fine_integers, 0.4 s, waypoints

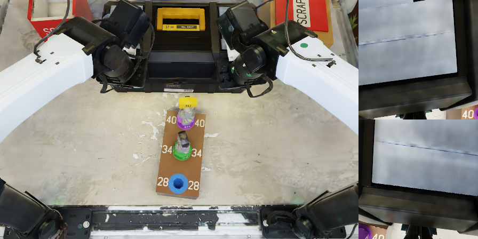R 328 -133 137, 30 5 -95, 14 -99 0, 0. L 334 113 138, 31 -6 -95, -15 -99 1, 0. Camera 4 9 721, 35 -2 -94, -1 -100 2
32813,-13287,13728,-30700,-2225,-4779,0,33376,11343,13761,30574,-2208,4969,0

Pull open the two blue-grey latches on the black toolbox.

32038,-13382,16022,-30560,-2185,-5384,0,32597,11506,16050,30431,-2304,5645,0
